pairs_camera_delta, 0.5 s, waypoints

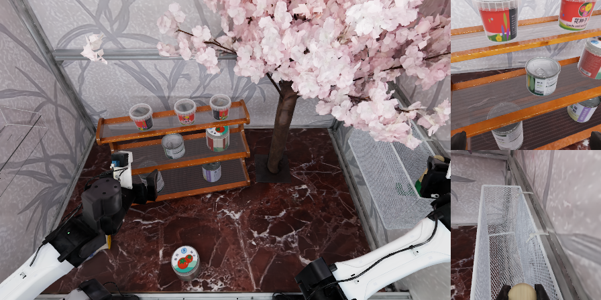R 474 27 566, 26 -53 81, 96 4 -28, 20. L -246 63 716, 11 -55 83, 99 9 -7, 93. Camera 887, 0 -63 -77

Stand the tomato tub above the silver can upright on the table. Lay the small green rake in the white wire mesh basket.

R: position x=+22 y=-7 z=+24 rotation rx=-9.9 ry=-4.4 rz=+12.0 grip=-5 | L: position x=-8 y=-72 z=+13 rotation rx=-2.7 ry=-2.5 rz=-3.9 grip=+1
